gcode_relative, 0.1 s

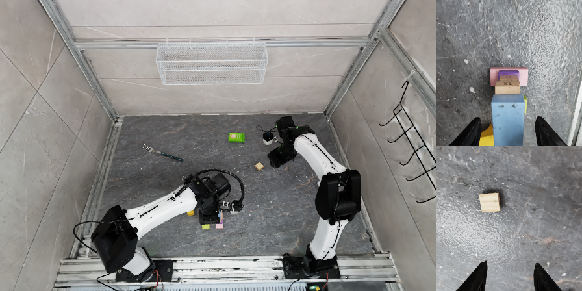R 397 -222 102, 13 8 -99, 53 -85 0, 48. L 176 55 95, -1 -16 -99, -100 0 1, 53. Camera -86 39 964, 55 -1 -83, -2 -100 0

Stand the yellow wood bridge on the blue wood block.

T1 G91 G1 X0.0 Y0.0 Z0.0 A0.0 B0.0 C0.0 S48.7
T2 G91 G1 X-0.2 Y0.2 Z5.7 A0.0 B0.0 C0.0 S53.7
